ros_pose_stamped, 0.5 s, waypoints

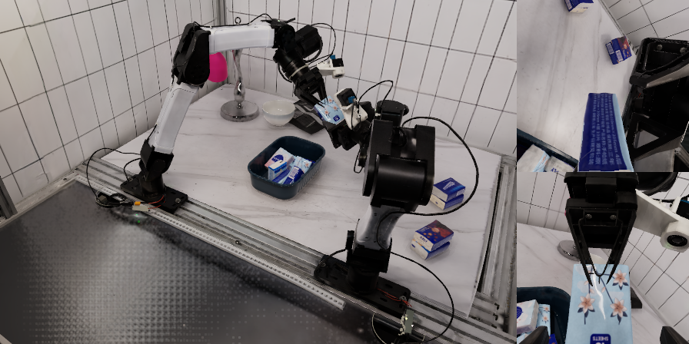R 296 -105 231, 56 83 -5, 77 -49 41, 75. L 323 -49 234, -22 -79 -57, -60 -35 72, 17. Camera -589 -391 718, 69 41 -59, 52 -86 1
right_pose: {position: {x: 0.2963, y: -0.1046, z: 0.2310}, orientation: {x: -0.552, y: -0.467, z: -0.663, w: 0.190}}
right_gripper: {position: 0.0754}
left_pose: {position: {x: 0.3231, y: -0.0490, z: 0.2340}, orientation: {x: 0.820, y: -0.335, z: 0.053, w: 0.461}}
left_gripper: {position: 0.0173}

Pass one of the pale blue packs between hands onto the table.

right_pose: {position: {x: 0.3114, y: -0.0813, z: 0.2235}, orientation: {x: -0.543, y: -0.462, z: -0.672, w: 0.199}}
right_gripper: {position: 0.0765}
left_pose: {position: {x: 0.3225, y: -0.0493, z: 0.2346}, orientation: {x: 0.820, y: -0.337, z: 0.054, w: 0.460}}
left_gripper: {position: 0.0105}
